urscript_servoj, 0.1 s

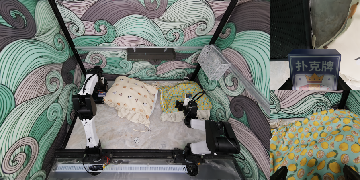R joints -4 82 21 39 5 0, 377 -342 114, 93 -14 -35, -14 -99 2, 93. L joints 2 121 117 -76 -1 0, 445 328 155, 18 2 -98, 5 -100 -1, 59. Camera -153 45 866, 66 1 -75, 1 -100 -1
servoj([-0.0626, 1.4278, 0.3673, 0.6846, 0.0792, 0.0036]) # right
rq_move(0) # right
servoj([0.0399, 2.1056, 2.0440, -1.3322, -0.0167, -0.0002]) # left
rq_move(93) # left

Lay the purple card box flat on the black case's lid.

servoj([0.1105, 2.2012, 2.1059, -1.3095, 0.0036, 0.0199]) # left
rq_move(99) # left
